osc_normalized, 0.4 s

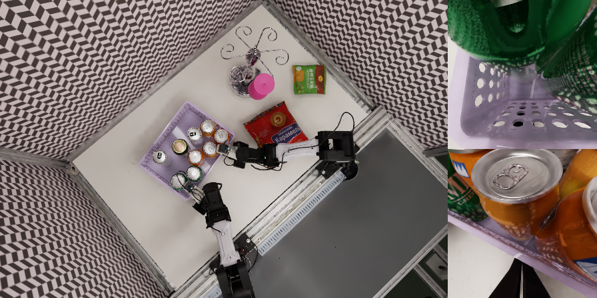R 329 47 42, 58 46 -67, 61 -80 -2, 0. L 285 250 31, 59 20 -78, 19 -98 -10, 0. Camera 210 164 1382, 10 -9 -99, -66 -75 0

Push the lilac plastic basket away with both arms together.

[0.087, 0.011, -0.001, 0.002, -0.009, -0.064, 1.00, 0.105, 0.026, -0.024, 0.005, 0.023, -0.052, 1.00]
